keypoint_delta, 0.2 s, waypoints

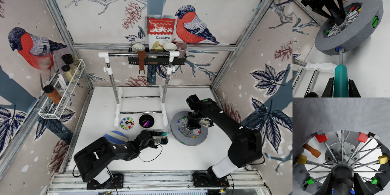R 299 763 386, -1 100 2, -13 2 -99, 32. L 111 785 332, 79 36 50, 22 58 -78, 21. Camera 894, 1 77 63, 100 -1 0

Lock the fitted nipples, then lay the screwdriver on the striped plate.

R500500500496501468504499532 L503510493489472541499489502
